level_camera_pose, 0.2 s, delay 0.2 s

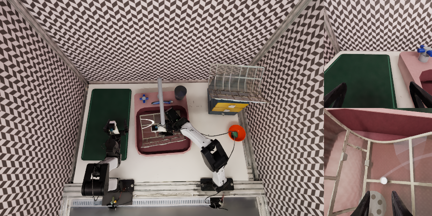R -22 1084 237, -64 77 -9, -18 -3 98, 30. L -285 1012 287, -5 11 99, 100 0 5, 93. Camera 1150, 0 94 35, 100 0 0
R495771309436577491482497598030 L429753322495511599600500505093

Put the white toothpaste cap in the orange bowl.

R493770310434575492482495598029
